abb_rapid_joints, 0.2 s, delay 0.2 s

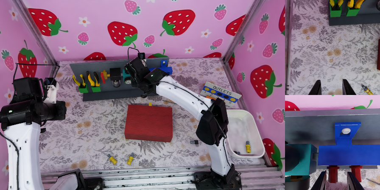R joints 45 121 114 -46 30 32, 451 14 205, 73 3 -68, 3 -100 -1, 34. L joints 14 64 76 -72 7 12, 252 344 263, 49 0 -87, -1 -100 -1, 30. Camera -90 42 874, 55 -4 -84, -5 -100 1
T_ROB_R: MoveAbsJ [44.5,121.3,114.4,-45.7,29.6,31.6], vmax, fine, tool0;
T_ROB_R: g_MoveTo 33.6;
T_ROB_L: MoveAbsJ [13.6,63.9,76.5,-71.9,6.9,12.2], vmax, fine, tool0;
T_ROB_L: g_MoveTo 29.9;

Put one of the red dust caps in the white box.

T_ROB_R: MoveAbsJ [44.4,122.6,115.0,-45.7,28.3,30.8], vmax, fine, tool0;
T_ROB_R: g_MoveTo 34.4;
